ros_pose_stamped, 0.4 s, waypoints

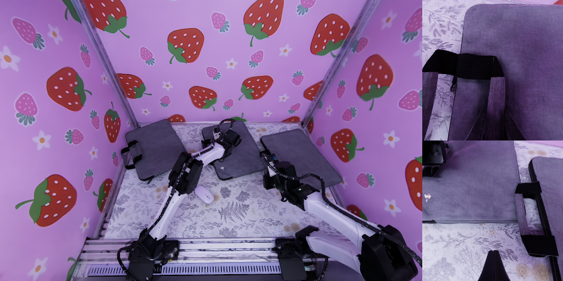R 295 -199 120, 73 19 -66, 26 -97 1, 0. L 514 24 47, 67 19 -72, 27 -96 0, 20. Camera -123 63 879, 64 0 -77, -1 -100 -1
right_pose: {position: {x: 0.2949, y: -0.1986, z: 0.1205}, orientation: {x: -0.902, y: -0.121, z: -0.410, w: 0.051}}
right_gripper: {position: 0.0000}
left_pose: {position: {x: 0.5144, y: 0.0242, z: 0.0473}, orientation: {x: -0.919, y: -0.127, z: -0.370, w: 0.052}}
left_gripper: {position: 0.0199}

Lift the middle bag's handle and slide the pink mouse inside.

left_pose: {position: {x: 0.5139, y: 0.0252, z: 0.0468}, orientation: {x: -0.919, y: -0.122, z: -0.370, w: 0.055}}
left_gripper: {position: 0.0418}
